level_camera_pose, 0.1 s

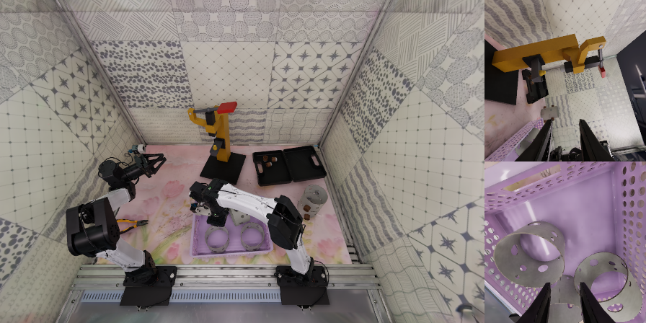R -88 775 305, 0 100 0, 23 0 97, 34. L -345 615 517, 82 -7 56, 5 -98 -19, 32. Camera 895, 0 78 63, 100 -1 0
R478694326500600500523500597034 L414654379582493556505402481032

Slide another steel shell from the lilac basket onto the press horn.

R475698327499600501520499598034
